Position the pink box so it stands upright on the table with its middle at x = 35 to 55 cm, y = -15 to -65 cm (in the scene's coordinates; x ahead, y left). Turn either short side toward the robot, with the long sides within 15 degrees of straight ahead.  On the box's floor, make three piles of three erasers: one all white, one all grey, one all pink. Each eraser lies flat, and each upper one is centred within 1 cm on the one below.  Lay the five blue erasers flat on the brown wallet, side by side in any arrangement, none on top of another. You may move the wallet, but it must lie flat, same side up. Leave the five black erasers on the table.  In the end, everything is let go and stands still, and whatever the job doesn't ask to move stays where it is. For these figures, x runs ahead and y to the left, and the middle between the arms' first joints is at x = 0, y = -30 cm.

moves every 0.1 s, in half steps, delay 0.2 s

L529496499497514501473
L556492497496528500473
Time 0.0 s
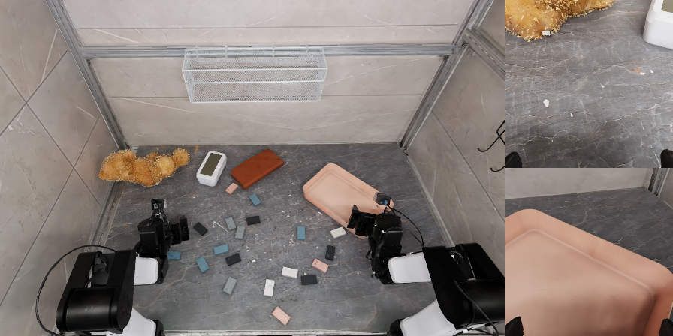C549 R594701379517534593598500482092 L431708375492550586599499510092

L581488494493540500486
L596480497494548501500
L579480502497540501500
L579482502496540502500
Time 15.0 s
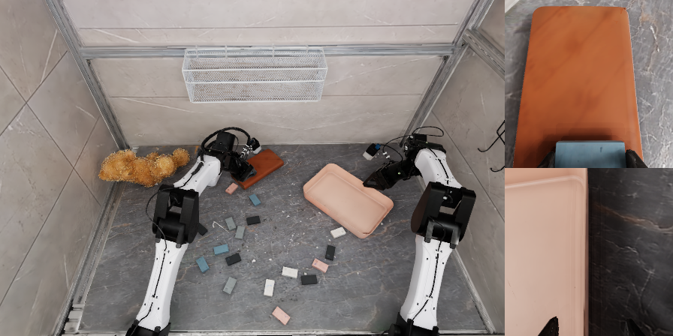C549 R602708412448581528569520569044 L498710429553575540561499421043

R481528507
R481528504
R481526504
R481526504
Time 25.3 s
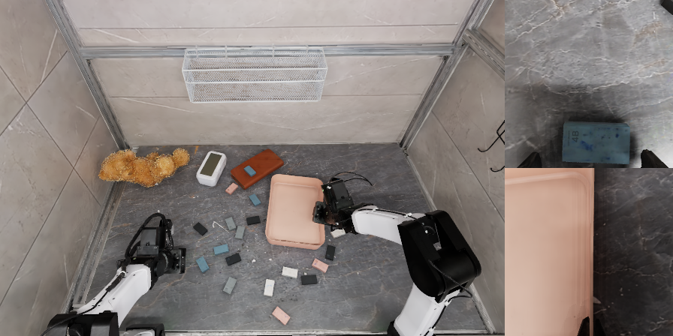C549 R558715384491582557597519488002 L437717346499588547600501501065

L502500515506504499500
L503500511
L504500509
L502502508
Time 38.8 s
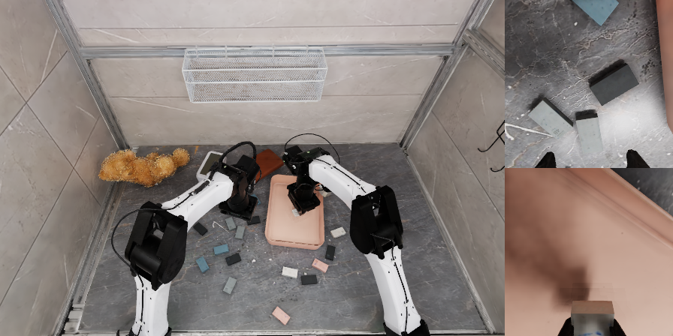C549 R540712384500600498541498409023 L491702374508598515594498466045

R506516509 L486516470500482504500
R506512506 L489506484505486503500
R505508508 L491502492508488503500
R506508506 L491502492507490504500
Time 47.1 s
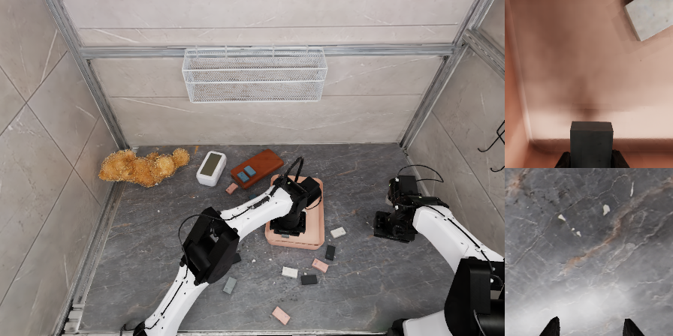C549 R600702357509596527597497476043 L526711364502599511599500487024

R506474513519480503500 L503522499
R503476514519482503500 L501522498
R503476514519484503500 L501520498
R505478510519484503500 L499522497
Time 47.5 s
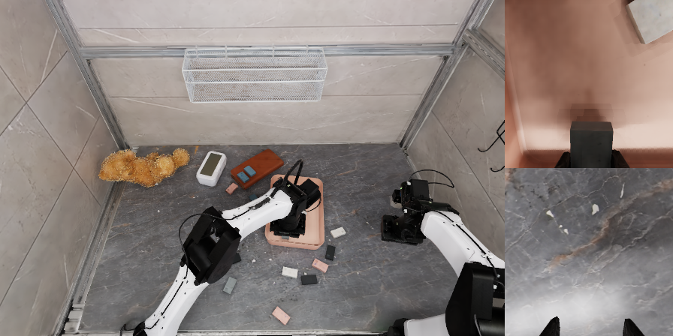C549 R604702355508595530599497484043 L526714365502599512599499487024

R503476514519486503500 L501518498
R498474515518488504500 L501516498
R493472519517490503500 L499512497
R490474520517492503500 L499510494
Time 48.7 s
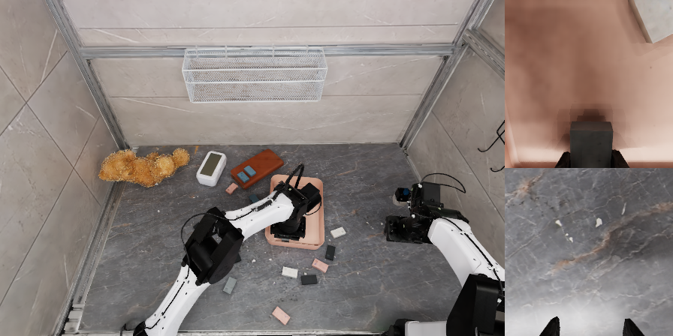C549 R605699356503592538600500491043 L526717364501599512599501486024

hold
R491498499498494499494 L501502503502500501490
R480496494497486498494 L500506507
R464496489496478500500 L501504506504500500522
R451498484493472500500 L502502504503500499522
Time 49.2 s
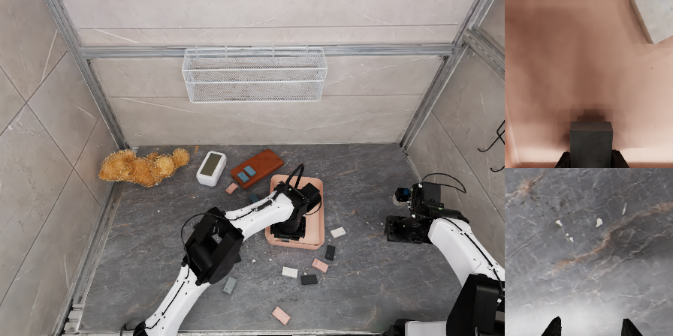C549 R605699356503592538600500492037 L526717364500599513599502486024

R443496478493466500500 L502496504503500499515
R442494476491466499500 L502492504
R443494474491466499500 L506476506505500496500
R444496472491466499500 L509460508507500493500
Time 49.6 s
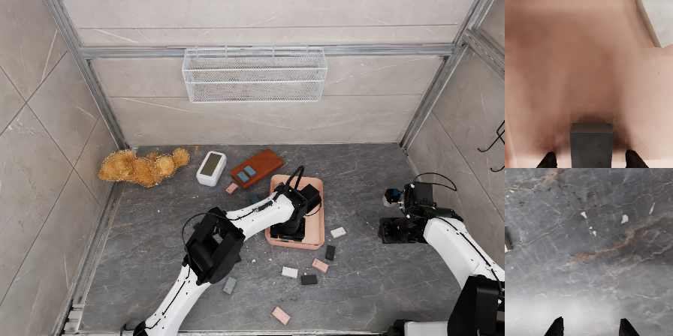C549 R598700355498593536600500507037 L526718365500599513599502486044

R443496474491464499500 L510430506508500491500
R443494474491464499500 L508402505509500489500
R444494472491464499500 L506374509512504489500
R445492475492466497500 L500356512512506489500
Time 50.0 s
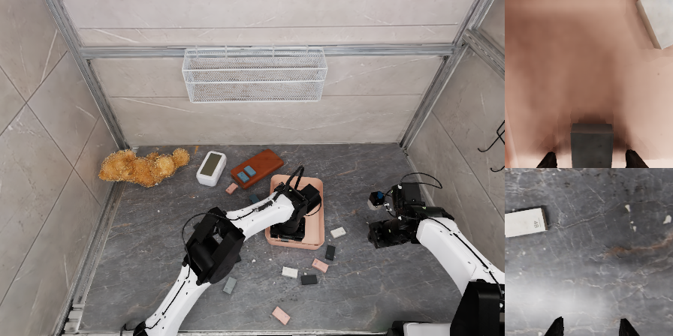C549 R591700352493595531597500522037 L526717365500599514599502486044

R445492475492466497500 L489366517516512489521
R446490478492466497500 L477388521517518492521
R447492476492466497500 L462420530523528493511
R448494474492466497500 L449446544528536494500
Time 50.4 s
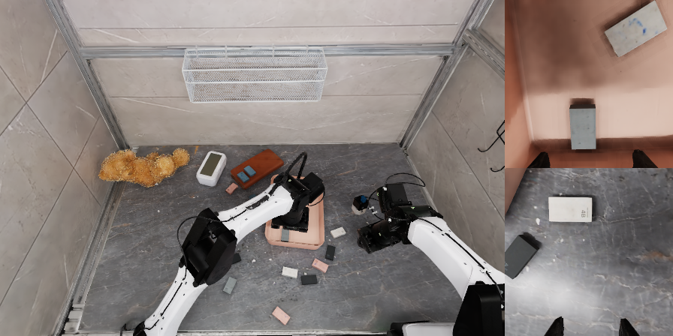C549 R582700350489596526592500540037 L528704367505598519599499483059

R449498473490466496500 L445458558532542490500
R449500473489466495500 L458452571538546484500
R448500474489466495500 L471444576543548477500
R448500474490466494500 L480438577543552473500
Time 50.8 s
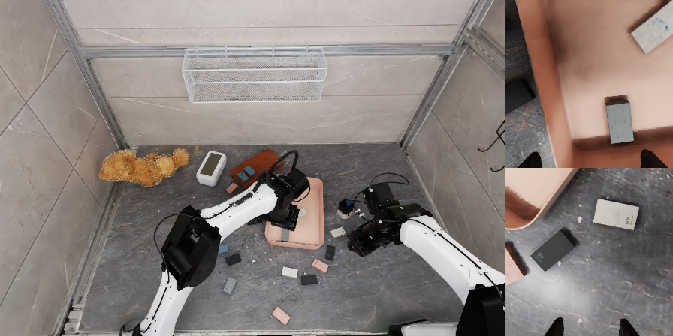C549 R573699347486597522582499557037 L516703371507597525594502467065

R450500474490468494500 L484438575542554470500
R452500472490468494500 L484438575544554468500
R455502474491468492500 L486438571542554467500
R456502472489468491500 L487436570543556466500
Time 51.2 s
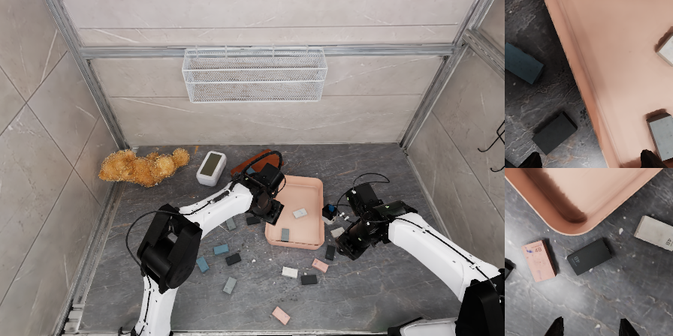C549 R565699344485597517572499569037 L509702379518593533587500451065

R461504476491470492500 L490432569544558464500
R467508477492474490500 L489430566542558463500
R473520479494478491500 L493434560540556463500
R478528482494480491500 L499440551538552465500
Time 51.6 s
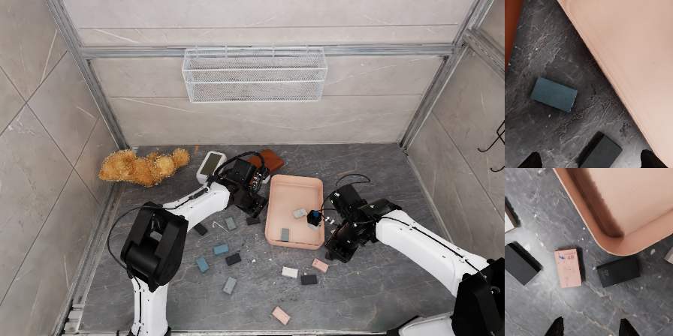C549 R557700342484598512560500580037 L501703388535586537576497435065

R487538487495486492500 L505476536534546469500
R493544489495490492500 L511506524526540474500
R497548489497492493500 L513526517520532479500
R499538490497494493500 L514518516515526483500
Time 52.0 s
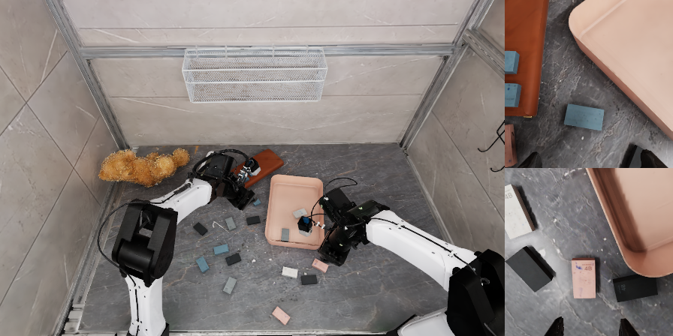C549 R553703340485598509553500585037 L497700395553575540562498422065

R501530491499496494500 L512506515517520485500
R503524492499496494500 L512494515517516485500
R504524490497498493500 L510494514516512486500
R505522489497498493500 L509498513512510489500
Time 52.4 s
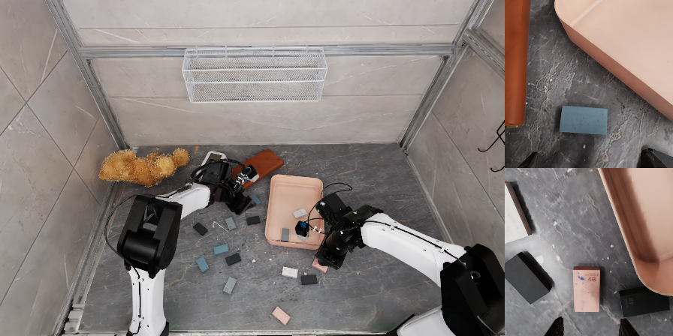C549 R552707340485598509551500586037 L497708396559572536555497417065

R505522489495498492500 L509498513511510490500
R506522487495498492500 L507498511511510490500
R507522488495498492500 L505498510511510490500
R509522486495498492500 L506498509509510489500
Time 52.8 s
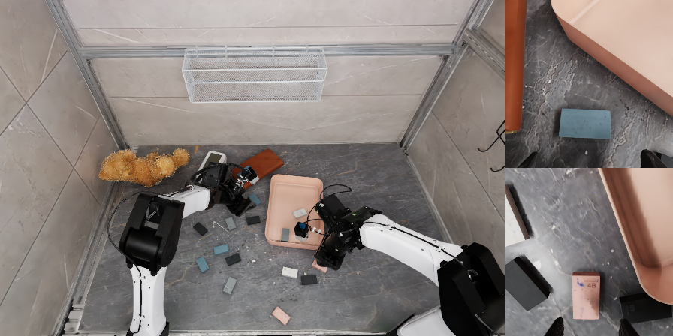C549 R552709341484598509551500586037 L497711397560571537554498416065

R509518486495498492500 L506492509509508489500
R509516486495498492500 L507486507508508491500
R509514486495498492500 L507482507508508491500
R510514485495498492500 L507480507508508491500
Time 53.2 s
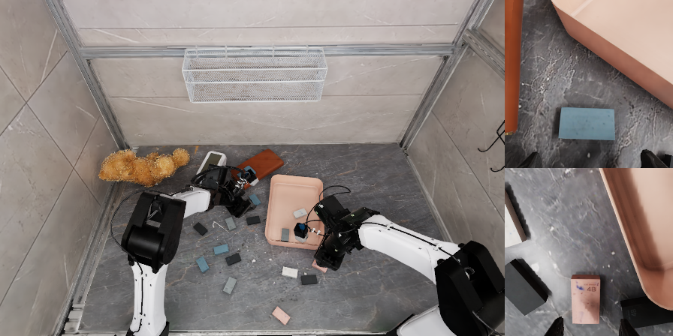C549 R552710341484598509550500586037 L497713397561570536553498415065

R510514485495498492500 L507480507508508491500
R509512486496498495500 L507480507508506491500
R505508492 L506482506507506493500
R503504495 L504488505506504494500
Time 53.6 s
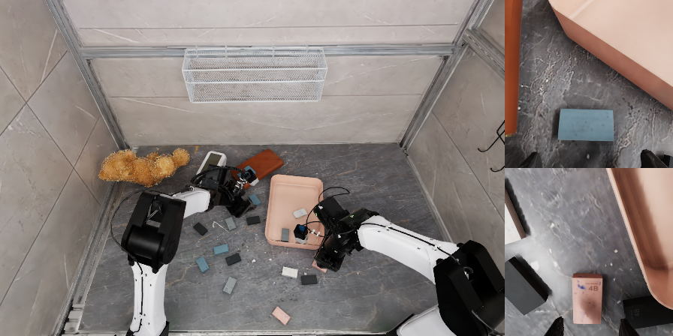C549 R552711340486599508550500587037 L497713397563569536552498414065

L503492502
L502496501
hold
hold
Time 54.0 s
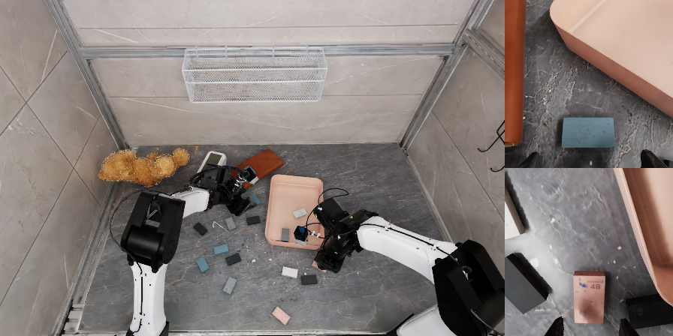C549 R553712339487599508550500587037 L498711398565566537550499413065

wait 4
R498510499 L504510505
R497520498 L508518510
R496526500500502500500 L512524515
R493524503 L514526516
R492516509 L514518518
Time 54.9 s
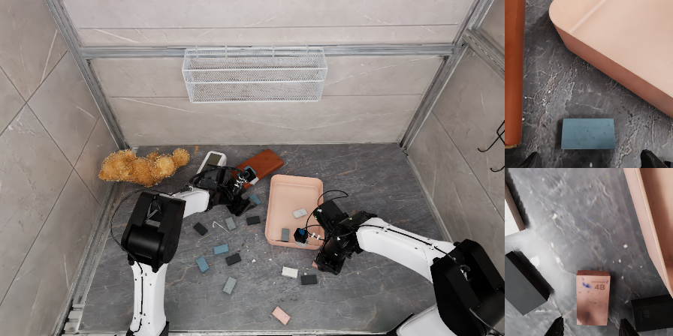C549 R553714338488599506549501587037 L498713398566566537550499413065

R492514509 L517504522
R494512510 L520498524506496499500
R495514508 L521500523504496500500
R495512508 L519502522
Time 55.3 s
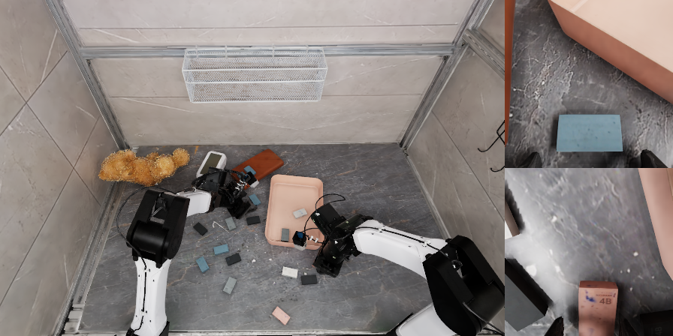C549 R552717338488599506549501587037 L498717399565567536550497413065

R495508508 L514500518
R496502507 L508498517
R497500505 L508496514
R499500506 L508496514
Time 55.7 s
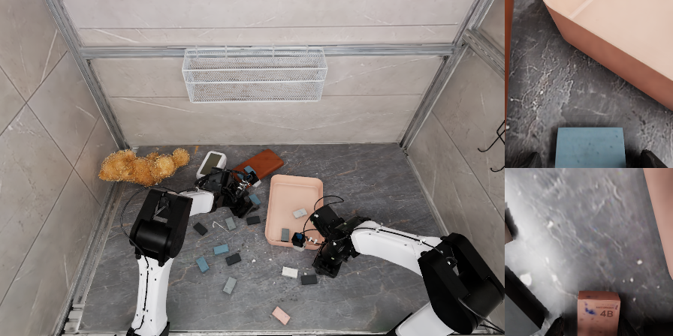C549 R552719338487599506549501587037 L500718400565567536550498413065

R500500504 L508496514
R500498504 L509496513
L508498510
L504498505
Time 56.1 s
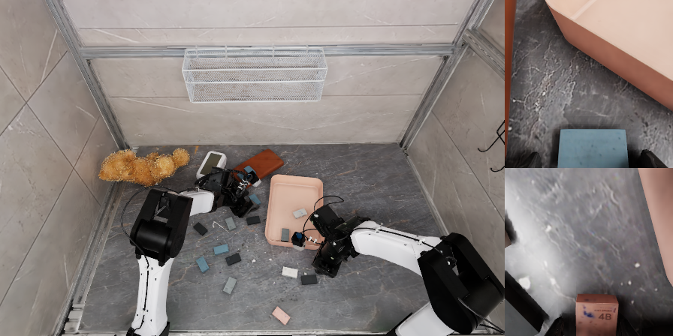C549 R552719339487599507549500587037 L500718401565567537551499414065

L501500503
hold
hold
R499500502500500500473 L499500502501500498467
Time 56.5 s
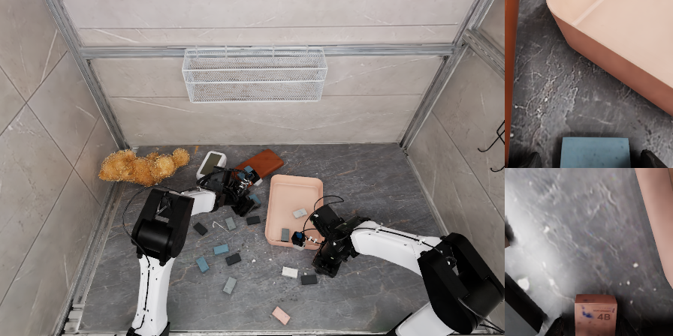C549 R552719339487599507550500587037 L501718401564567538551499414065

R499500502500500500473 L500500500501500498467
R499500502500500500486 L500500500500500500482
R499498502500500500488 L500500500500502500488
R498490503503500502488 L501482503504502498488
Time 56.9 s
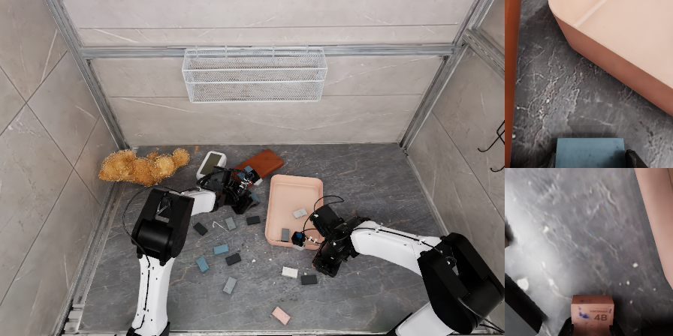C549 R552719339487599507550500587023 L501718402564566538552499414044

R496480507507500504488 L501466506508502498488
R496456507507500504490 L498434503509502496490
R497434505507500504490 L496404500512502496490
R496414510508500505490 L497382505510500495490
R497410508505498503490 L500366512512500496490
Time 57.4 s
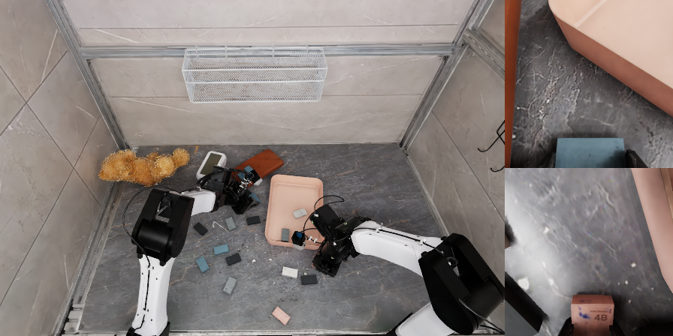C549 R552718339487599508550500587023 L501717402564566538552499414044

R500416507502494501490 L502370520508500498490
R502422508498492499490 L498386518
R499444528497482498490 L496424528497496501490
R496464547495474497490 L493450541494494501490
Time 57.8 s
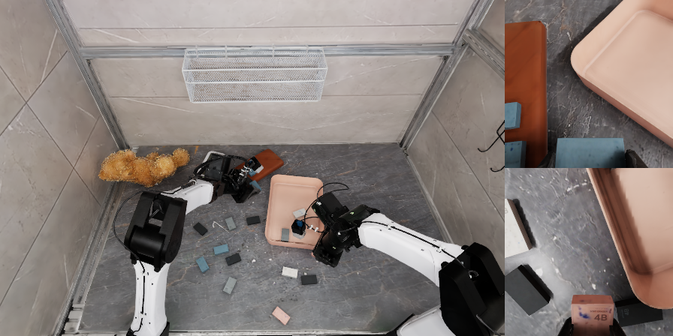C549 R550705342484598512549497587023 L502702405566563542552503414044

R494488562493466496490 L493480560492490502490
R489500566490460496490 L492514573486488503490
R488498561494460499490 L490538565482488505490
R486494560494460501490 L490542565481488507490
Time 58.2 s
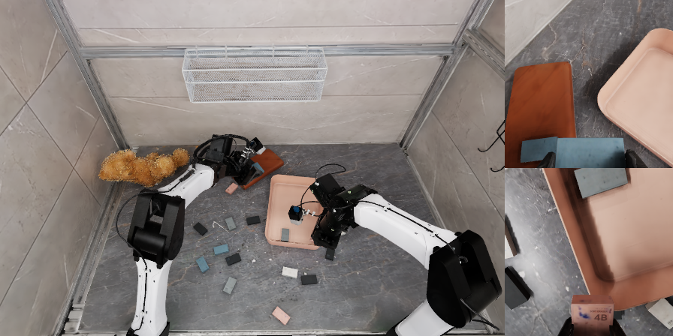C549 R549700352486598510541497591023 L504690415566560546553506415044

R487494555494460501490 L491530567482488505490
R488496542494466501490 L493518557488488504490
R490516527493472500490 L488528542486490503490
R493532515492476502490 L486542529485490505490
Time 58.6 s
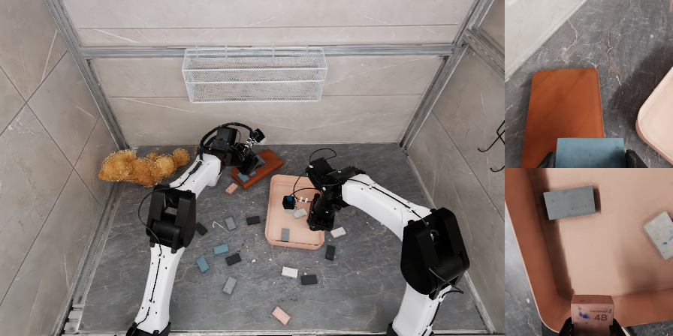C549 R547701365486599507525497597023 L505694429563562546557503418044

R495548508492484502490 L487548520488492504490
R496550507495488504490 L485552509488494504490
R494544506499492506490 L486546500489496503490
R494538501499494506490 L487530501494496501490
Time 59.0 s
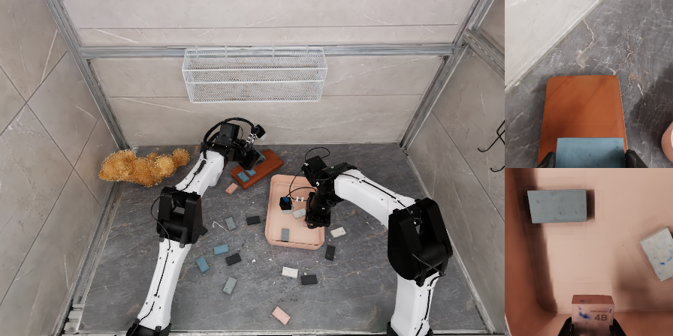C549 R546706368488599503516499599023 L506699435561564547560501420044

R496534500497494505490 L489524503
R496532500497496505490 L489522503
R495528497497496505490 L489528503
R497528493497498505490 L489528503
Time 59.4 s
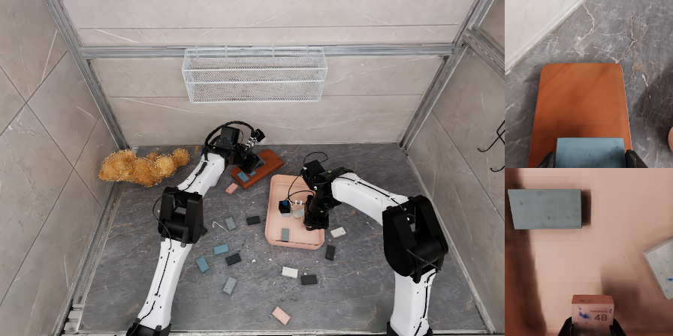C549 R546711369487599503514498599023 L505704435560566545560500420044

R497522493497498505490 L489522503
R497522493497498505490 L489526503
R496522495495498504490 L488530500
R497522493495498504490 L488530500
